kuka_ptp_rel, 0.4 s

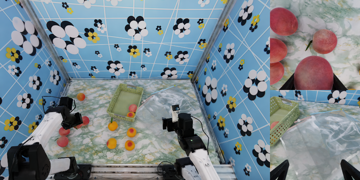R joints 9 38 29 -26 0 0, 261 -262 176, 81 13 -58, 16 -99 0, 92. L joints 5 74 52 -54 0 -20, 252 326 110, 22 2 -98, 41 -91 7, 59. Camera -118 -50 904, 63 1 -77, 1 -100 0

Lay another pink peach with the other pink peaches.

R: GRIP(92.0)
L: PTP_REL {A1 1.46, A2 2.71, A3 -8.61, A4 9.33, A5 0.11, A6 1.89}
L: GRIP(53.9)
